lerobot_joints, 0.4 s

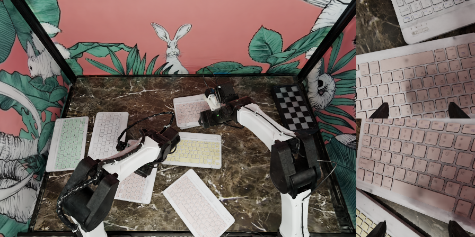R joints 21 127 98 -39 -17 4, 463 -77 60, 24 40 -88, 36 -88 -30, 66. L joints -34 111 72 -64 -28 -109, 284 196 53, 11 49 -87, 95 -32 -6, 66. Camera 38 31 865, 48 2 -88, 0 -100 -2
{"right_j1.pos": 21.4, "right_j2.pos": 126.5, "right_j3.pos": 98.1, "right_j4.pos": -38.8, "right_j5.pos": -17.1, "right_j6.pos": 4.3, "right_grip.pos": 73, "left_j1.pos": -34.1, "left_j2.pos": 111.0, "left_j3.pos": 72.2, "left_j4.pos": -63.7, "left_j5.pos": -27.8, "left_j6.pos": -108.7, "left_grip.pos": 72}

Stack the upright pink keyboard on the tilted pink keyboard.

{"right_j1.pos": 29.0, "right_j2.pos": 122.4, "right_j3.pos": 92.7, "right_j4.pos": -32.7, "right_j5.pos": -19.4, "right_j6.pos": 0.7, "right_grip.pos": 72, "left_j1.pos": -34.3, "left_j2.pos": 101.4, "left_j3.pos": 61.5, "left_j4.pos": -55.6, "left_j5.pos": -23.9, "left_j6.pos": -109.1, "left_grip.pos": 72}
